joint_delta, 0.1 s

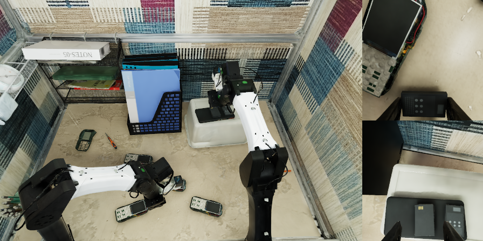R joints 12 128 136 -61 -4 -3, 550 -178 236, 57 19 -80, 29 -96 -3, 51. L joints -52 100 59 -36 1 15, 209 33 28, 9 -18 -98, -92 -40 -1, 53. Camera -101 -67 879, 64 3 -77, 6 -100 1

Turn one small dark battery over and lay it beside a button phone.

R501508476504512493501 L500507478514502494490
